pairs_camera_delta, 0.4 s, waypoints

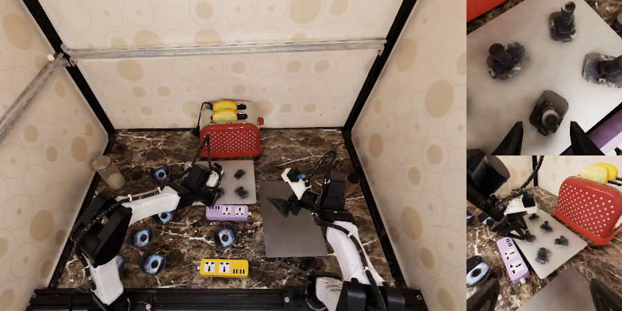R 147 110 815, -76 -24 61, 59 -65 48, 93. L -76 145 972, 37 11 92, 81 44 -38, 49. Camera 903, -3 -61 -79

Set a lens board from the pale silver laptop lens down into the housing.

R: position x=+0 y=+1 z=+0 rotation rx=-0.3 ry=-0.3 rz=+0.0 | L: position x=+13 y=-7 z=+10 rotation rx=+0.9 ry=+1.0 rz=+0.0 grip=-6
